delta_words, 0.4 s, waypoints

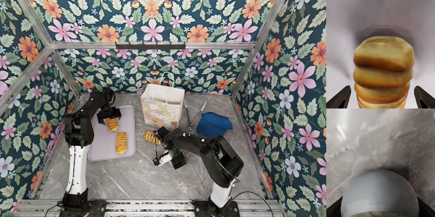R 68 863 343, 11 99 4, -39 1 92, 93. L -332 864 595, -1 100 3, 92 -1 39, 92. Camera 893, 0 78 63, 100 0 0

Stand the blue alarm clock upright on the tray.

R left 3 down 3 away 2 tipleft 1 open 1 L down 3 near 1 tipaway 0 open 1
